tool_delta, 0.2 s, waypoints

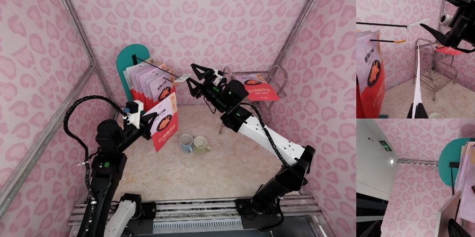R 52 325 524, -67 -34 66, -24 94 24, 69. L -95 429 394, 63 -2 78, 77 -7 -63, 3. Camera 870, 0 75 66, 100 0 0

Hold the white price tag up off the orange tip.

R500500500500500500499 L501501525500501501497
